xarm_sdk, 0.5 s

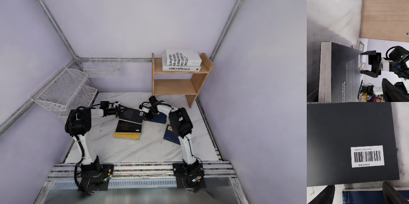R 403 -5 28, 6 55 -83, 96 -26 -11, 71. L 444 181 61, 26 -93 -26, 8 -24 97, 73. Camera -56 -61 795, 63 -1 -77, -1 -100 1
right.set_servo_cartesian([403.0, -5.3, 27.8, -172.4, -32.9, 70.4])
right.set_gripper_position(660)
left.set_servo_cartesian([443.6, 181.1, 60.6, 104.9, 0.8, 15.8])
left.set_gripper_position(671)

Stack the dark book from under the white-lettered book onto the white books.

right.set_servo_cartesian([379.6, -35.8, 44.3, -171.1, -32.0, 73.5])
right.set_gripper_position(556)
left.set_servo_cartesian([437.5, 180.5, 64.8, 105.5, 3.6, 15.5])
left.set_gripper_position(0)
